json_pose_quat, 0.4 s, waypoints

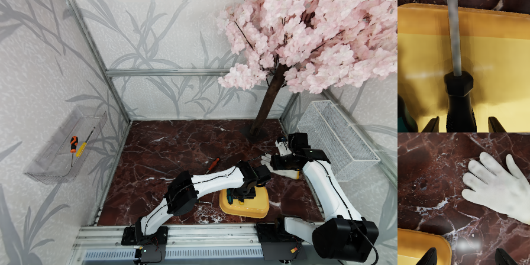R 268 -329 178, 40 0 -92, 2 -100 1, 56. L 147 -144 94, 1 -12 -99, -6 -99 12, 45. Camera -121 63 886, 64 -1 -77, -2 -100 0
{"right": {"position": [0.268, -0.329, 0.178], "rotation": [0.003, 0.979, 0.012, 0.205], "gripper": 0.056}, "left": {"position": [0.147, -0.144, 0.094], "rotation": [0.061, 0.998, -0.027, 0.009], "gripper": 0.045}}

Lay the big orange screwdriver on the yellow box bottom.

{"right": {"position": [0.301, -0.290, 0.185], "rotation": [0.028, 0.944, 0.291, 0.149], "gripper": 0.065}, "left": {"position": [0.142, -0.132, 0.123], "rotation": [0.036, 0.998, -0.052, -0.002]}}
